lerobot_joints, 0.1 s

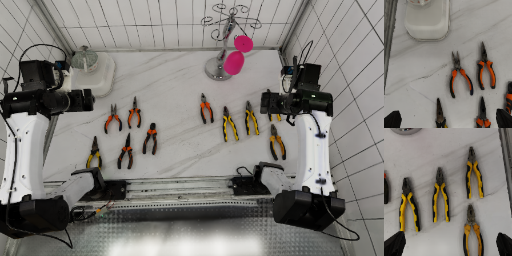R joints -14 54 61 -64 -4 -7, 230 -346 226, 55 -5 -83, -9 -100 0, 93. L joints 8 56 65 -63 4 5, 249 327 253, 60 2 -80, 2 -100 -1, 93. Camera -183 -34 845, 47 -2 -88, -4 -100 1
{"right_j1.pos": -13.5, "right_j2.pos": 53.6, "right_j3.pos": 60.6, "right_j4.pos": -63.7, "right_j5.pos": -4.4, "right_j6.pos": -6.7, "right_grip.pos": 100, "left_j1.pos": 8.1, "left_j2.pos": 55.8, "left_j3.pos": 65.1, "left_j4.pos": -62.6, "left_j5.pos": 4.0, "left_j6.pos": 4.8, "left_grip.pos": 99}

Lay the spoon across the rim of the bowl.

{"right_j1.pos": -13.5, "right_j2.pos": 53.6, "right_j3.pos": 60.6, "right_j4.pos": -63.7, "right_j5.pos": -4.4, "right_j6.pos": -6.7, "right_grip.pos": 100, "left_j1.pos": 7.5, "left_j2.pos": 57.1, "left_j3.pos": 64.9, "left_j4.pos": -64.0, "left_j5.pos": 4.2, "left_j6.pos": 5.0, "left_grip.pos": 100}
